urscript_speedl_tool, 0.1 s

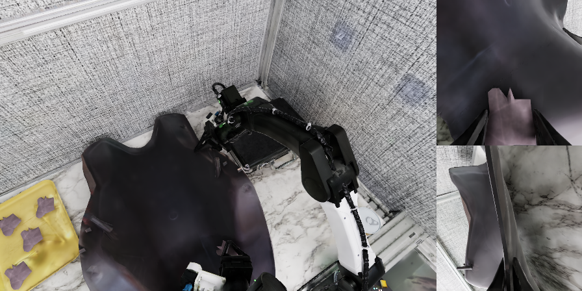R -67 641 384, -78 57 -25, 61 79 -10, 8. L 21 642 83, -13 61 78, 13 -77 63, 50. Camera 752, -1 85 53, 100 1 0

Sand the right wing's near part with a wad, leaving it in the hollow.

speedl(in_tool([0.005, 0.016, -0.009, -0.06, 0.06, 0.06]), a=5) # right
rq_move(252) # right
speedl(in_tool([0.026, 0.000, -0.029, 0.00, 0.00, 0.00]), a=5) # left
rq_move(224) # left
